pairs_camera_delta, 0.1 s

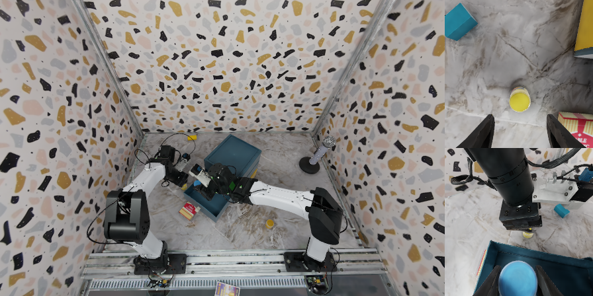R -104 156 782, -75 8 66, 44 -69 58, 34. L -205 153 911, 17 36 92, 87 38 -32, 57. Camera 885, 1 -64 -77

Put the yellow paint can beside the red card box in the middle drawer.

R: position x=-4 y=+3 z=+10 rotation rx=+0.7 ry=-1.1 rz=+0.9 grip=-10 | L: position x=+0 y=+0 z=+0 rotation rx=+0.0 ry=+0.0 rz=-0.1 grip=+1
